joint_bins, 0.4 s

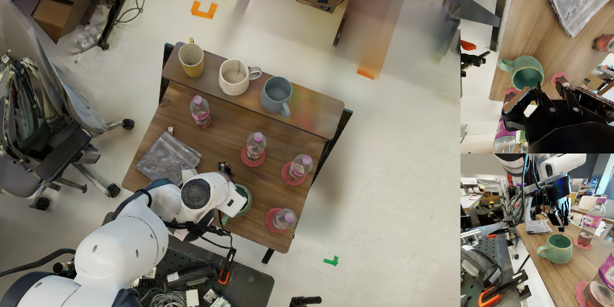R joints 33 25 -28 -139 23 178 48, 560 -24 134, 29 -14 -95, 85 49 19, 44. Camera 391 -90 1264, 22 10 -97, 40 -91 0

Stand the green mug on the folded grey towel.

122 127 134 122 130 134 127 127
